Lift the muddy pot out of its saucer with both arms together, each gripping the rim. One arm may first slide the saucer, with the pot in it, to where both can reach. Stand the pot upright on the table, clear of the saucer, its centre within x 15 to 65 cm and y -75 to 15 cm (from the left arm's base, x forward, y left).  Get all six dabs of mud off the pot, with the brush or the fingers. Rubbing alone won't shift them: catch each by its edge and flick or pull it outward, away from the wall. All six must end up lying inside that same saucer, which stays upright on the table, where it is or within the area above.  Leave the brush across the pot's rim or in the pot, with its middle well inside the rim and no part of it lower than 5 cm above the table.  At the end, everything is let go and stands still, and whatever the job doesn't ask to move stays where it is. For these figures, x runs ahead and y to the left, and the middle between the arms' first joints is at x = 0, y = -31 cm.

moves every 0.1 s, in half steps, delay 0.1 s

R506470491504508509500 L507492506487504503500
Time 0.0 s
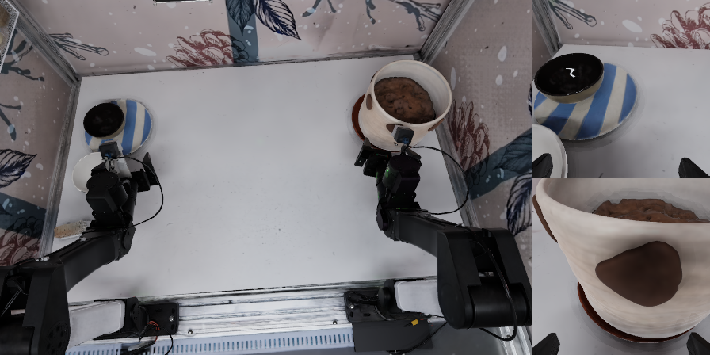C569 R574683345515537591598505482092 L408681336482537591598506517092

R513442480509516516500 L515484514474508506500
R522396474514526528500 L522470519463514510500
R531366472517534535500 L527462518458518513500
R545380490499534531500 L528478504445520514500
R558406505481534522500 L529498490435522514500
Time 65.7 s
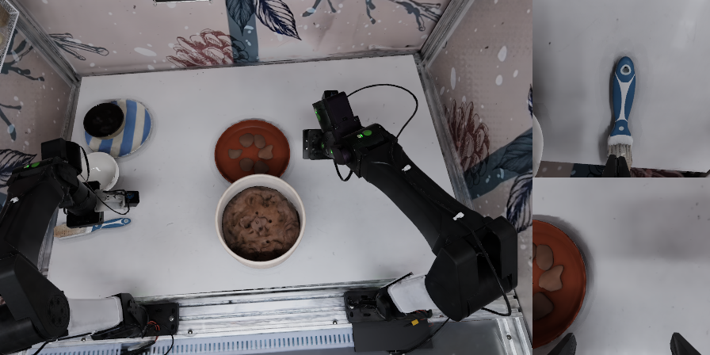C569 R532672341491585551600506507067 L394687298485599496520499402002

R531464526525500489500 L648406491507472487500
R512474519515500495500 L645408484509472486500
R507476514513500499500 L644408482512472484500
R508480510510500500500 L644410480514474483500
R506480510508502500500 L642410481515474481500
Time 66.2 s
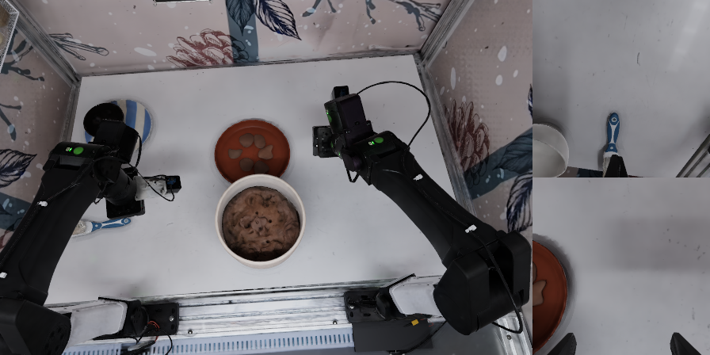C569 R537669344496580560600500507067 L425671300491600502524504403000

R507482506506502499500 L644414482515476479500
R505484505 L642418481515478479500
R503488503 L644428480513480478500
R502490502 L646436482509480477500
R500494502 L648446480505476477500
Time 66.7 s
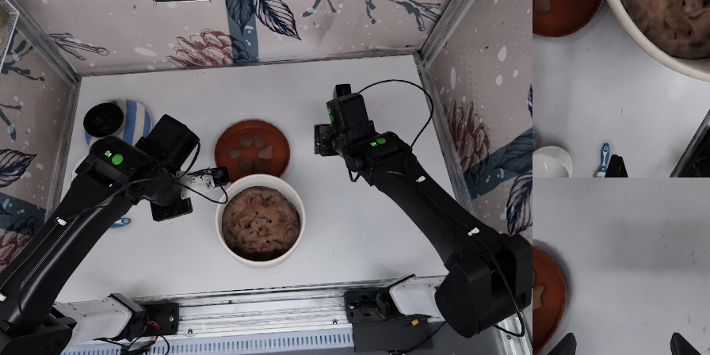C569 R538667344496578562600499507067 L455655298502599514527513405000

L650450483504472474500
L650468479496462474500
L651480477489454475500
L626494479484454480500
L602500482482456481500
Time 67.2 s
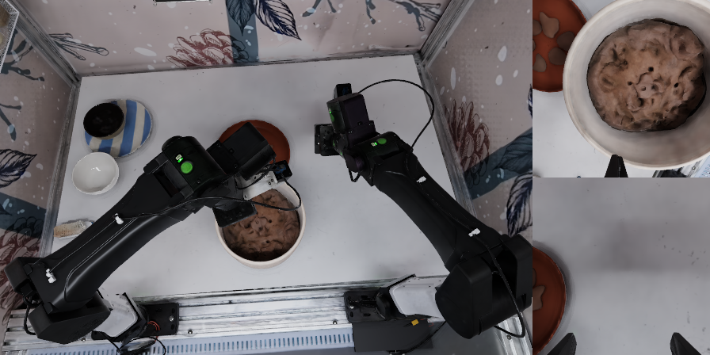C569 R538667344497578562600499507067 L487650295512598515540509409000

L555496486487466487500
L525490491492476490500
L508486494497484493500
L505484495499490494500
L507486497501494494500
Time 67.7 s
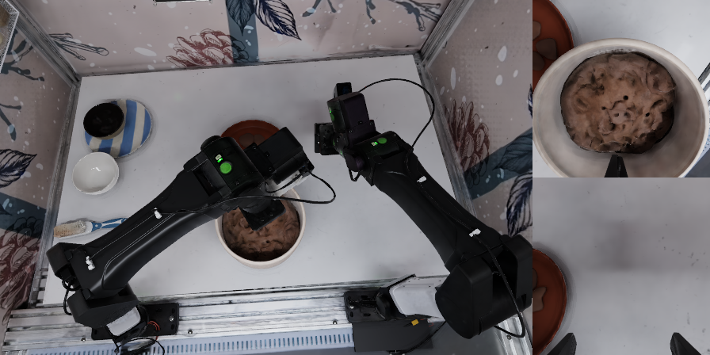C569 R538666345496578563600499507067 L496651293514599510553501415000

L506486499501496494500
L506488499501498494500
L504492499
L502494498
L502496500
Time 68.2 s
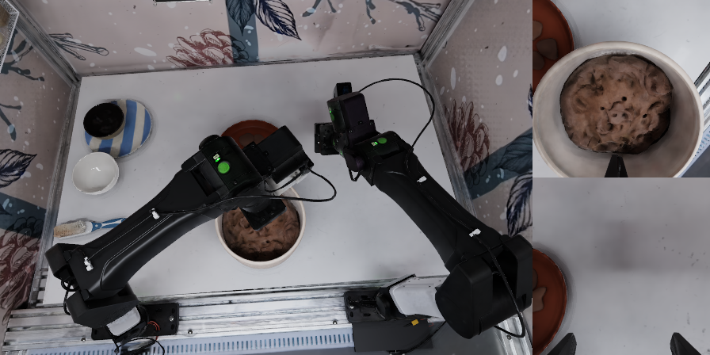C569 R538666345496578563600499507067 L496650293515598510555500417000

L500496500
L500496500
L500496500
L500496500
L498496500
L498496500
L498496498
hold
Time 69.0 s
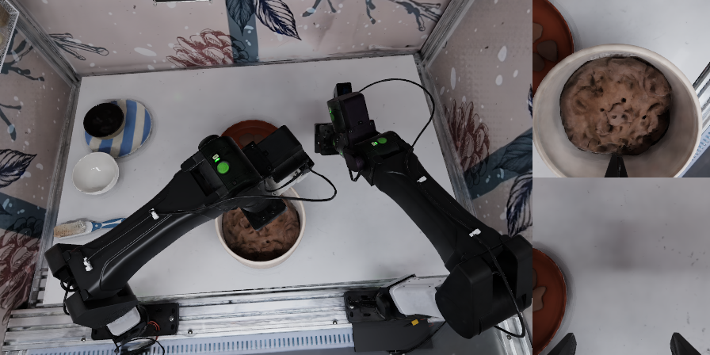C569 R538666345496578563600499507067 L497650293516598511556500417000

hold
hold
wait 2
L479508501499504504527
L458512505499510506527
L437516506498514508540
